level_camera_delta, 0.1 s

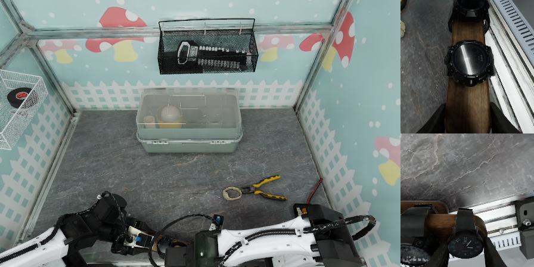R 31 787 151, 7 98 20, 97 -2 -25, 40. L -165 807 206, 71 70 -2, -24 21 -95, 50. Camera 886, 0 78 62, 100 0 0

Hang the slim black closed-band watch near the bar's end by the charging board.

R500500500500500500497 L500500500500500500497
